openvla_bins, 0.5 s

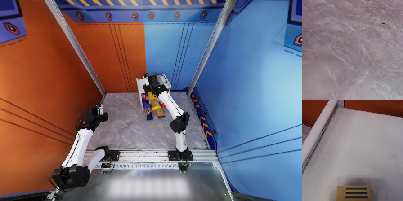R -46 -125 808, -43 -23 88, 87 -38 32, 44. L -408 128 786, -10 -11 99, 99 -11 8, 44. Camera 890, -1 -65 -76

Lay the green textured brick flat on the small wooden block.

137 127 105 128 128 128 118 128 128 128 128 128 128 118
